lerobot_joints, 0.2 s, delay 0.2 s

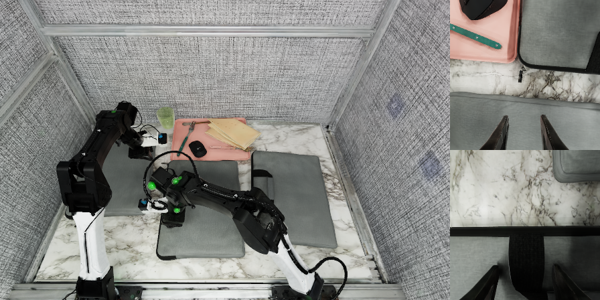R joints 57 129 107 -53 -12 -33, 241 135 60, -3 33 -94, 100 3 -2, 56. L joints -1 131 123 -72 17 81, 484 242 115, 16 -29 -94, -98 -12 -13, 33. Camera -116 -54 887, 63 0 -78, 0 -100 0
{"right_j1.pos": 56.9, "right_j2.pos": 129.0, "right_j3.pos": 107.2, "right_j4.pos": -52.6, "right_j5.pos": -12.3, "right_j6.pos": -32.8, "right_grip.pos": 60, "left_j1.pos": -1.3, "left_j2.pos": 130.8, "left_j3.pos": 123.0, "left_j4.pos": -71.9, "left_j5.pos": 16.7, "left_j6.pos": 81.3, "left_grip.pos": 36}

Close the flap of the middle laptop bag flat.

{"right_j1.pos": 56.5, "right_j2.pos": 128.2, "right_j3.pos": 113.7, "right_j4.pos": -61.4, "right_j5.pos": -10.9, "right_j6.pos": -30.1, "right_grip.pos": 61, "left_j1.pos": -2.8, "left_j2.pos": 139.7, "left_j3.pos": 129.5, "left_j4.pos": -68.3, "left_j5.pos": 16.4, "left_j6.pos": 87.2, "left_grip.pos": 34}
